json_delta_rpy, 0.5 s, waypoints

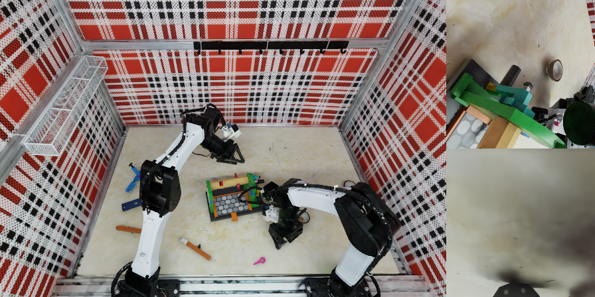R 148 -157 22, -38 -1 -92, 47 -86 -18, 49. L 401 4 178, -15 -74 -65, -40 -56 73, 38. Camera -121 64 886, 64 -1 -77, -1 -100 0

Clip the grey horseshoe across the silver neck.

{"right": {"position": {"x": -1.5, "y": 2.5, "z": 1.0}, "rotation": {"roll": 0.8, "pitch": 0.4, "yaw": -0.2}}, "left": {"position": {"x": 0.0, "y": 0.0, "z": 0.2}, "grip": 0.43}}
